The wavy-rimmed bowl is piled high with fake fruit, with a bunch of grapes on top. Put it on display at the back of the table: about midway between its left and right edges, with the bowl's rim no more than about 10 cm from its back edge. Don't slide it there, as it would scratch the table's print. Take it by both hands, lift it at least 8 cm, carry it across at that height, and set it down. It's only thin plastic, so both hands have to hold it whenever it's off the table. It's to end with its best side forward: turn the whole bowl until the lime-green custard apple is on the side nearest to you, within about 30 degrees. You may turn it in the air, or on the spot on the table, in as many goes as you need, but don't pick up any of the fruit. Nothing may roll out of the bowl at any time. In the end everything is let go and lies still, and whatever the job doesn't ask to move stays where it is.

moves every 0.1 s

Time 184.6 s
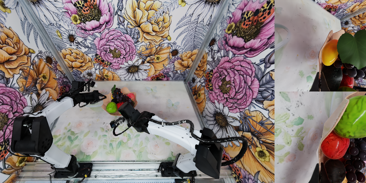C550 R485655341464571561464429561002 L445655371572554543564424487003

R514504544502490501498 L504495538504487504498
R513504545502490501498 L502495539504487505498
R511504547502490501498 L500496540505487505498
R510503548502490501498 L500495540505486504498
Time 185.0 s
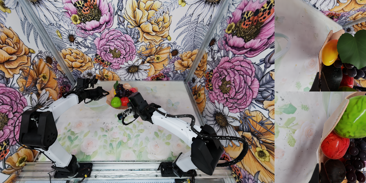C550 R491655353458571557460429558002 L448656380568555548566425493003

R510501548502489501498 L500494540505486504498
R511500549503489501498 L501492540506486504498
R511499549503489501498 L501491541506486505498
R511500549503490501498 L501492540506486505498
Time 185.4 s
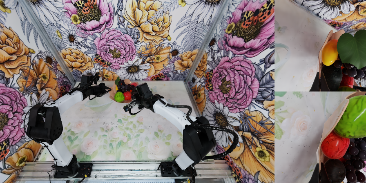C550 R495656367453571552455429555002 L451656390563556554566425500003

R512500548503490501498 L502492539506486505498
R512500548503490501498 L502493539505486505498
R511500546502490501498 L502493537505486505498
R511501547502490501498 L503494537506486505498
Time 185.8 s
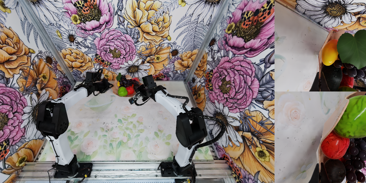C550 R500655381448571548450429550002 L453655400558556559566425506003

R511502546502490501498 L502496536505486505498
R508503534502492501498 L501496528505488505498
R506512527502494501498 L500505524506490505498
R504520522502495501498 L498514519505491506498
